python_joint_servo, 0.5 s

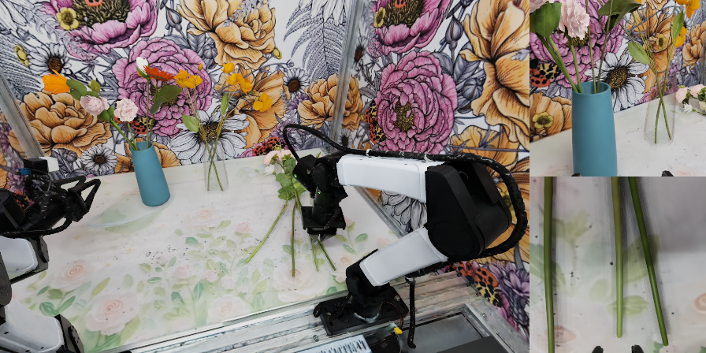R joints 19 65 42 -62 3 32, 174 -257 82, 12 -2 -99, -24 -97 -1, 17. L joints 22 73 21 59 56 -7, 337 287 244, 82 -57 7, -57 -82 1, 45. Camera -284 7 633, 80 -20 -57, -25 -97 0
right.servo_j([0.333, 1.138, 0.741, -1.083, 0.057, 0.557])
right.gripper.move(0.017)
left.servo_j([0.381, 1.277, 0.373, 1.022, 0.983, -0.117])
left.gripper.move(0.045)

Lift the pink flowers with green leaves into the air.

right.servo_j([0.304, 1.186, 0.671, -0.925, 0.052, 0.491])
right.gripper.move(0.026)
left.gripper.move(0.046)
